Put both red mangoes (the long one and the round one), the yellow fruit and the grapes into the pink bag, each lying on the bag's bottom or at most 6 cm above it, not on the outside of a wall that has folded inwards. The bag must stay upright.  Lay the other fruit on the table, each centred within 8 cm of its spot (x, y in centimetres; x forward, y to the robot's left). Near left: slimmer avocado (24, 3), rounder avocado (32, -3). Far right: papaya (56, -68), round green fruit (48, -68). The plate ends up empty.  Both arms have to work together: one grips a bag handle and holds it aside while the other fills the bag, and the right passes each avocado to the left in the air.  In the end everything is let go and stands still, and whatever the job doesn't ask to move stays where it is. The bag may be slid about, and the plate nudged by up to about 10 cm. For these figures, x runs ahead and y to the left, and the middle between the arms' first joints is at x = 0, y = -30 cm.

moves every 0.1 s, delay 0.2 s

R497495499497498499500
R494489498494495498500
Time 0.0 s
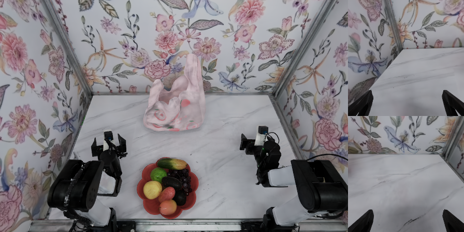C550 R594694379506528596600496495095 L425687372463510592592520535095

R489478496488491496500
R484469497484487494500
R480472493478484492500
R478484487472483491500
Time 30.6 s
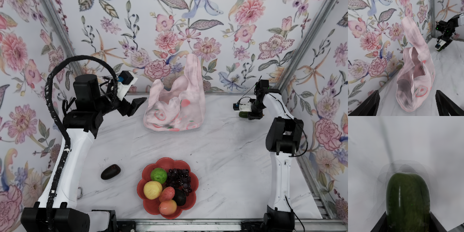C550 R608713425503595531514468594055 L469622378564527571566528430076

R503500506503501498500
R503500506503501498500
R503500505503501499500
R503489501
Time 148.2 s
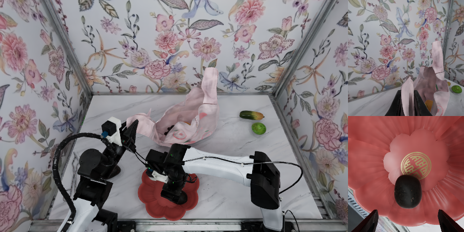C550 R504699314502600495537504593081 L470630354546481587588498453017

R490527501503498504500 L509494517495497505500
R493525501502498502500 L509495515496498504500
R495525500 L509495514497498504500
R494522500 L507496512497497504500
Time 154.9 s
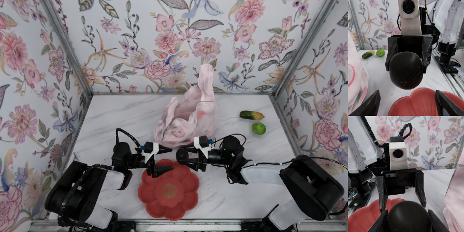C550 R506670339400503508508502600054 L501675339600501507507501400075

R501497500 L511503505497497500500
L509503505497497500500
L508503504497498500500
L510503502497499500500
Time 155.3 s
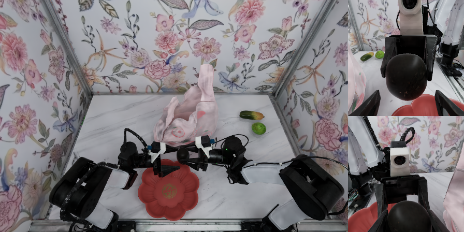C550 R507668339400501507507501600054 L506675339600501509509501400075

L510503501497499500500
L510503501497498500500
L510503501497498500500
L507503502497498501500
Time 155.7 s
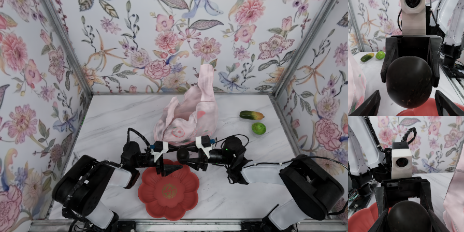C550 R507668339400500507507501600054 L509675340600501508508501400075

L504503502497499501500
L502504501497499501494
L501505500496499501494
L501506499496499501488
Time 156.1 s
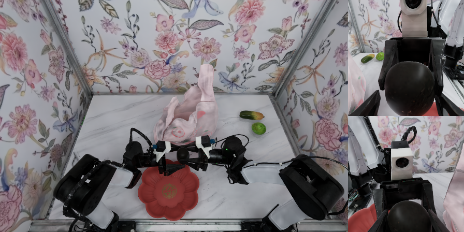C550 R507668339400501507507501600054 L510674340600500509509502400073

L501506499496499501488
L501506499496500501488
R499501499 L500506500496499501488
R499501498 L499505500496499501488
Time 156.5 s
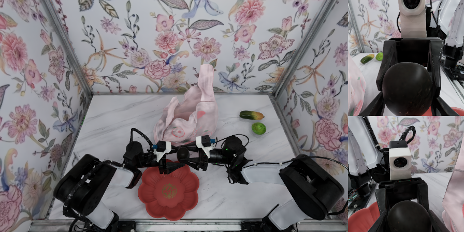C550 R507668340400501508508501600054 L511675340600500509509502400058

L499505500497499501488
L499504501497499501488
L499504500497499501494
L499504500498499501494
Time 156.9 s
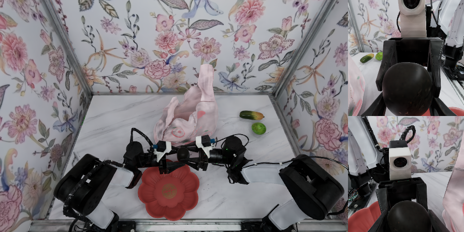C550 R507669340400501508508502600054 L511675340600501509509501400055

L499504501498499501494
L499503501498499501504
L499503501
L499502501
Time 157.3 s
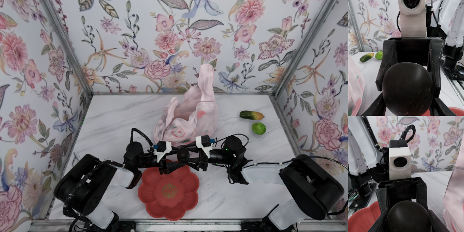C550 R507669340400501508508502600054 L511675340600501509509500400055

R500498500
R500497500
R500497500
R500497500
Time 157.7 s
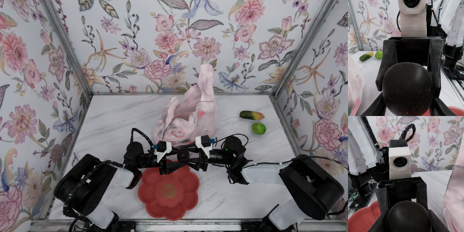C550 R507669340400502508508503600054 L511676340600501509509499400056

R500497500
R500497500
R500496500
R500497500
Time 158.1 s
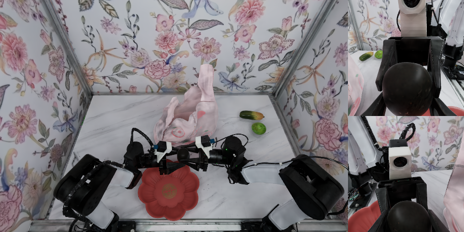C550 R507670340400502508508503600054 L511676339600502509509499400056

R500497500
R500497500
R500497500
R500497500
R500497500
R500497500
R500497500
R500497500
R500497500
R500497501
R500497500
R500497501
R500497501
R500498500501500501522
R500498500501500501522
R500501500498500500514
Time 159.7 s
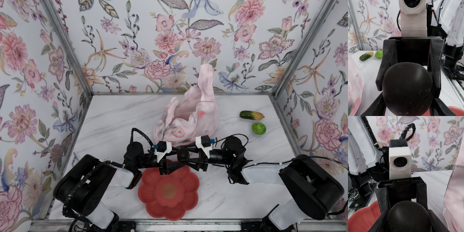C550 R507669340400501508508500600061 L511676340599502510510498401056

R500508500493500497500 L501494497505503498500
R499511500491500496500 L502493497507503498500
R499511500491500496500 L501493497507503498500
R508510500492500496500 L490493496506503498500
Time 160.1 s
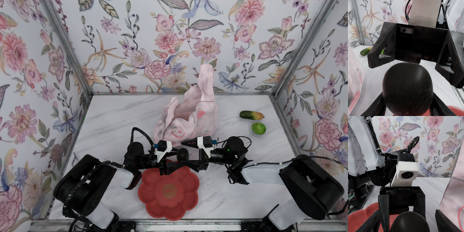C550 R507666340400497508508495600074 L511678340599504512512494401056

R517507499494500498500 L478494495505503499500
R527503497496500499500 L465497495502501501500
R534501497 L459497492501501502500
R535498495 L457498489499501503500
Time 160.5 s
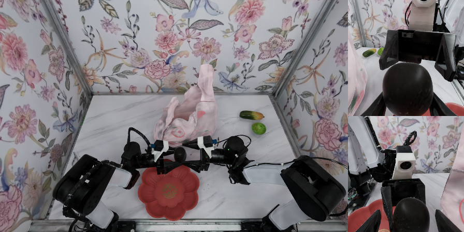C550 R511668340400500509509500600074 L504677342599503514514496401056

R524500494498497499500 L472503489497503503500
R526498495497496499515 L479509491492501507500
R531496498497496499515 L481513494487498510500
R531496499497497499508 L483511496488496510500
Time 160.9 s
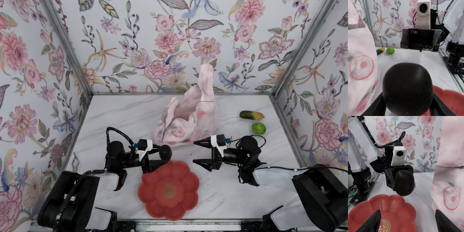C550 R520666340401499510510499599081 L493675341598505517518497402056

R526496497497496499506 L481511502486493512500
R520499494496495498506 L482518502482492514500
R513502494495496498500 L478519506479489517500
R507502496496497499500 L477519504479487518500
